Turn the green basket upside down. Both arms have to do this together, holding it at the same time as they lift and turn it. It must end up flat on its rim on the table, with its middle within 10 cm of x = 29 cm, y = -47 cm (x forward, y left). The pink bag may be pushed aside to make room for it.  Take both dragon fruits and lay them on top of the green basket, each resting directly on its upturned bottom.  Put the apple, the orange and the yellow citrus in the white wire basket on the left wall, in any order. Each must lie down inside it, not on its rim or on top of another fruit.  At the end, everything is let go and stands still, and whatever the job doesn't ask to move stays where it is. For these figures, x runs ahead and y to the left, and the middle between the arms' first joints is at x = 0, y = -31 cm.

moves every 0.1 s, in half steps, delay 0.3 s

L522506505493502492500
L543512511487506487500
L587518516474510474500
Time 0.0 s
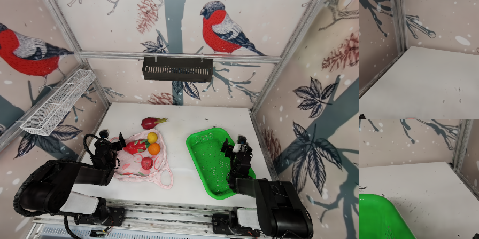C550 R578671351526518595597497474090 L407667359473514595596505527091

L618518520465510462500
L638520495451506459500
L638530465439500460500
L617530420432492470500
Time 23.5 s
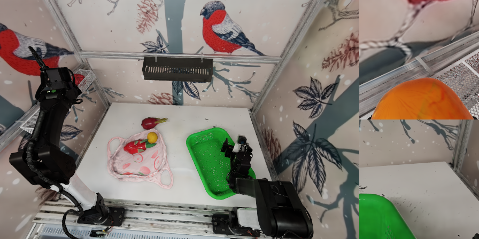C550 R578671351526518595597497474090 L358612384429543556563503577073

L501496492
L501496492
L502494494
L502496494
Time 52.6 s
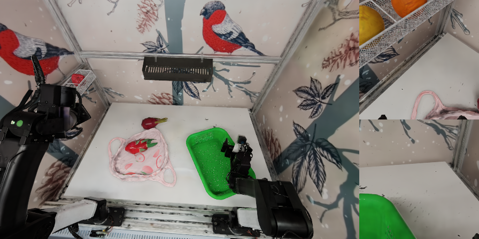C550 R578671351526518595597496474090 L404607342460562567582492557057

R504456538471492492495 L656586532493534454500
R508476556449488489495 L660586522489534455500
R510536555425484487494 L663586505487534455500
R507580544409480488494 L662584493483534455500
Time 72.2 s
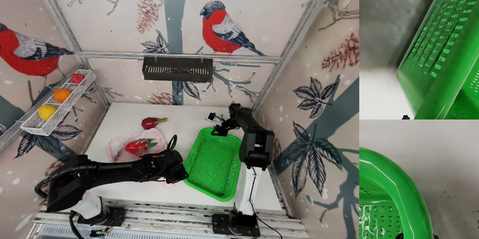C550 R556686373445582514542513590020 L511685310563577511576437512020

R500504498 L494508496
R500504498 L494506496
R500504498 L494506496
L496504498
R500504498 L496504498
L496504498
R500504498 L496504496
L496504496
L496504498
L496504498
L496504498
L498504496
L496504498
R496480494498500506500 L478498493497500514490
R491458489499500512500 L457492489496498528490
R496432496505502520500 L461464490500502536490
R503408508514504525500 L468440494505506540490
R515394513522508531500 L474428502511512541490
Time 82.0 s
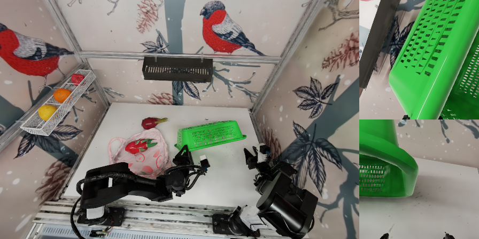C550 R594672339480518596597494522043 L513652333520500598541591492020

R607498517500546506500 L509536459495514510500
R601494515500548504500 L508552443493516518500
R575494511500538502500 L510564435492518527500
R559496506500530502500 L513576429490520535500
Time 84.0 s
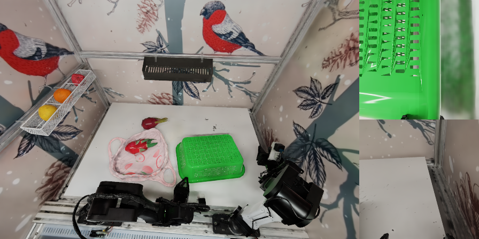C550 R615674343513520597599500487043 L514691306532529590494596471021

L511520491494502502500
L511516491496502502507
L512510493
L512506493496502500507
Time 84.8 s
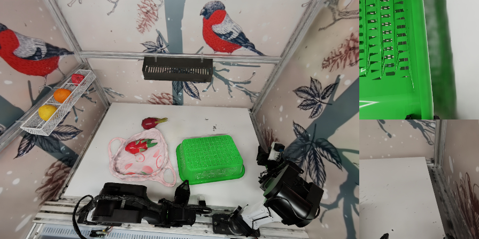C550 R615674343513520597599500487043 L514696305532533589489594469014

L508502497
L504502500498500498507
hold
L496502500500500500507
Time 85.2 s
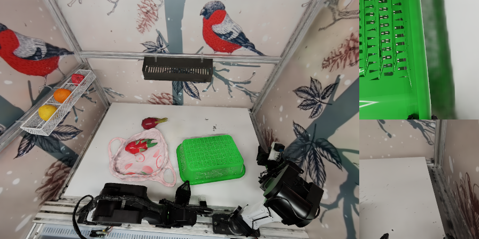C550 R615674343513520597599500487043 L516695304533533588490594468011

L496502500
L496502500
L496502500
L496502500
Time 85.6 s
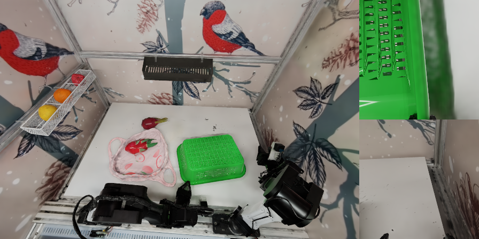C550 R615674343513520597599500487043 L516695304533534588491594468009

L496502500
L496502500
L496502500
L496500500500500502537
L498500500500500502537
L498500502500500502520
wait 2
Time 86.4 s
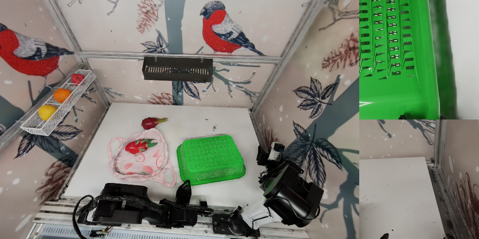C550 R615674343513520597599500487043 L516696304533534588491594468046

hold
L491486485
L482474469
L458440467494498496540
L438402472487496491540
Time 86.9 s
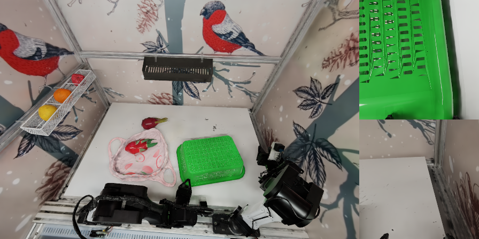C550 R615674343513520597599500487043 L516696304533534588490594467046

L403400512471494486526
L377424546457494487505
L360460571445496488500
L359478581439498488500
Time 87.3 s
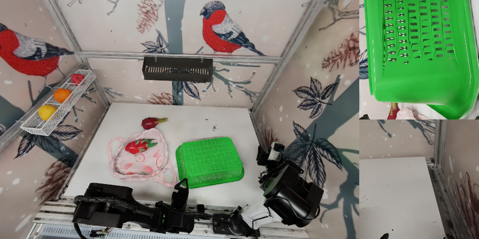C550 R615674343513520597599500487043 L509683299535536586496593463088

L368490571435504486500
L376494560433510484500
L381506554431518484500
L385516546429524487500
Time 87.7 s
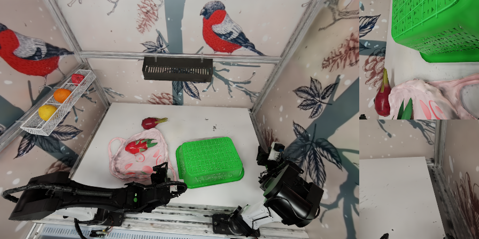C550 R615674343513520597599500487043 L487673314533550580511582444090

L392530537427530483500
L406522534428534475500
L418504537434536464500
L423496541437536460500
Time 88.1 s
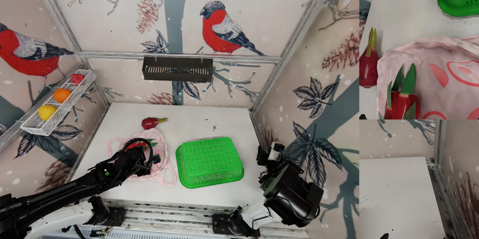C550 R615674343513520597599500487043 L460672332531569566528559424090

L436490534447534459500
L444486528453532459500
L468484508466528464500
L482482497474522470500
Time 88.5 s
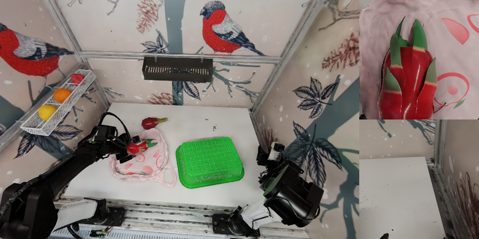C550 R615674343513520597599500487043 L437676346539584538535525410090

L503478484482520475500
L511478483487516479500
L513478485493512482500
L515480485495508484500
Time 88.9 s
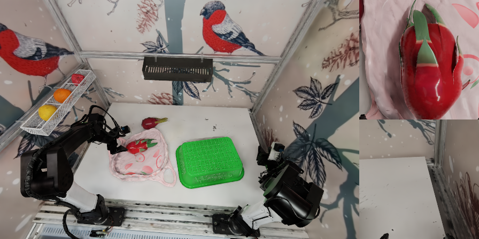C550 R615674343513520597599500487043 L426677353551584519530504405090

L515478487497506486500
L515478491499506486500
L514478493499506488500
L514478495501504488500
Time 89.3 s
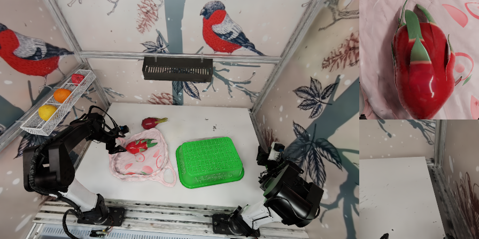C550 R615674343513520597599500487043 L426677352553583515528500404090

L512482497501504490500
L508488497499502492500
L504492498
L502496500
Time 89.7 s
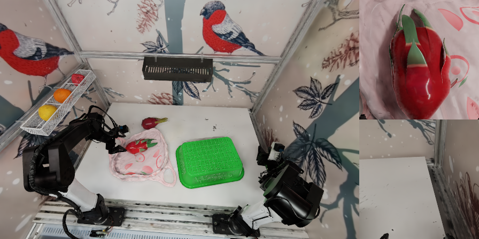C550 R615674343513520597599500487043 L427676352556581514526499403090

hold
hold
hold
L509518519506496502500
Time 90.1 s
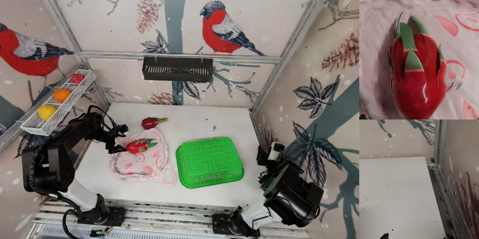C550 R615674343513520597599500487043 L428674351558580514525498403090

L521534541512492503500
L543562537508494501500
L560586524500496500500
L555584518
L543570521
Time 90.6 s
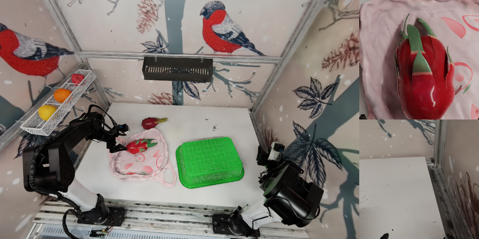C550 R615674343513520597599500487043 L430677355558579518526502404090

L531558522502494504500
L529554518502496504500
L523552509498496506500
L518546501496496506500
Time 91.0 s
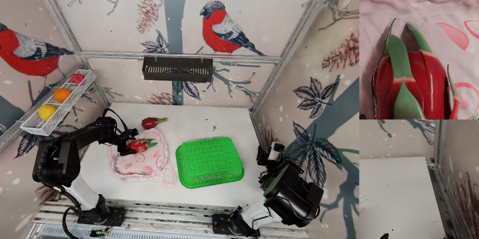C550 R615674343513520597599500487043 L440688355560579514525498403090

L508532499498496506500
L500524498498496506500
L498520498498496506500
L496518496498496506500
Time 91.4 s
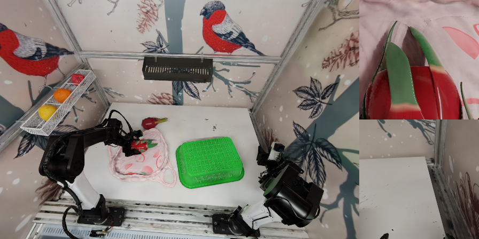C550 R615674343513520597599500487043 L443693356560579513524498403090

L498518496498496506460
L498518496498496506460
L498516496496496506460
L498514496496498506460
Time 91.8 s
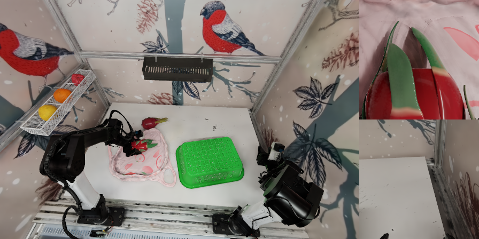C550 R615674343513520597599500487043 L443693356560579514525498403078

L496512494498498506460
L496512494498500504460
L496512494
L496512494
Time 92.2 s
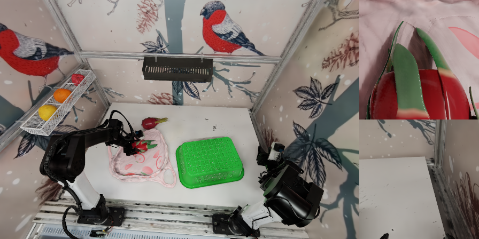C550 R615674343513520597599500487043 L443694357560579515526498403076

L496512494
L496512494
L496512494
L496512494
L496512494
L496512494
L496512494
L496512494
L496512494
L496512494
L496512494
L494482494
L491454493
L497412490
L505370490500498502490
L555356486506496498490
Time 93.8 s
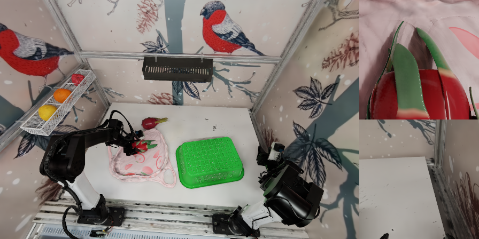C550 R615674343513520597599500487043 L443694356559579514526498404076

L597362478508492493490
L634398461503488492490
L646422462501480492490
L646438470501474492490
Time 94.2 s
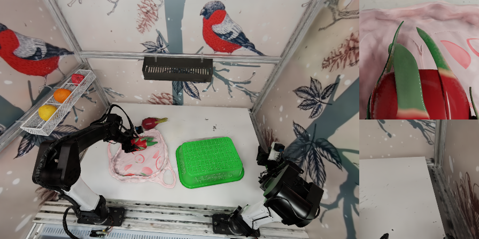C550 R615674343513520597599500487043 L450678354557581515526500403076

L645440481503470490490
L646436489507468488490
L648428496511466485490
L657418506515466483490
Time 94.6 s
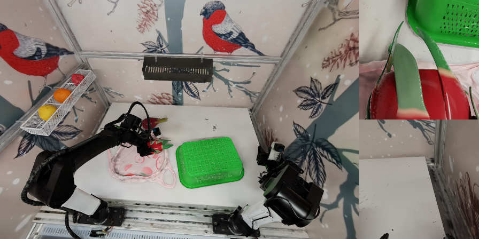C550 R615674343513520597599500487043 L475673343555582513528496404076

L661418510515466483490
L661422508513466483490
L661424504511468483490
L660424502511468483490
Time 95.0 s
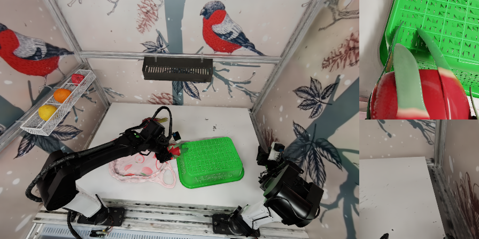C550 R615674343513520597599500487043 L500668336554582519536498407076

L656426498509470483490
L650432492507470486490
L646440491507472488490
L624462496505474490490
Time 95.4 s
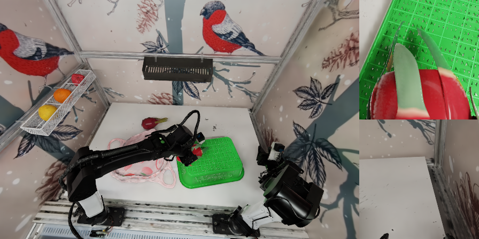C550 R615674343513520597599500487043 L524663332555579527544500410076

L602484503505476492490
L559512514504482496490
L536526524504486496490
L514522527504490496490
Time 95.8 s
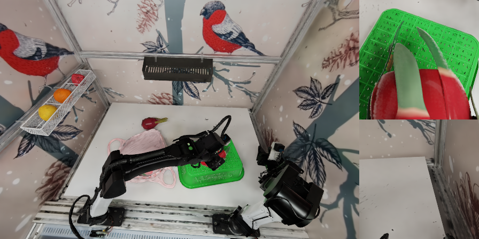C550 R615674343513520597599500487043 L552660326556576534552500414076

L512510527505492492490
L512502525505494488490
L514502523505496488490
L507500520503496490490
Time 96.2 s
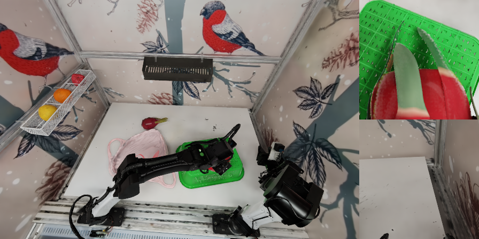C550 R615674343513520597599500487043 L555669326551578535555502417076

L503500518502496494490
L499500516
L499500514
L499500514
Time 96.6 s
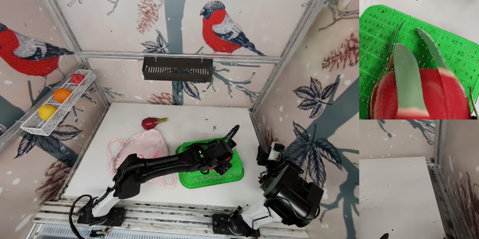C550 R615674343513520597599500487043 L557669327554575538556501417076

L499500514
L499500514
L499500512
L499500510
L498502506
